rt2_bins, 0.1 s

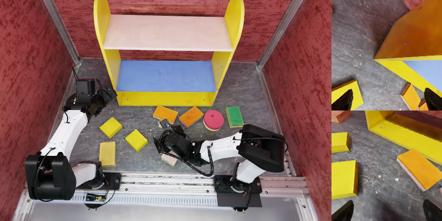R 204 22 83, 70 49 -52, 60 -80 5, 91. L 326 283 173, 69 -13 -72, 44 -71 55, 91. Camera -191 22 923, 53 -1 -85, 2 -100 2

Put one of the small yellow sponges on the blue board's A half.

0 122 138 127 126 131 133 0 128 128 128 128 128 128 0
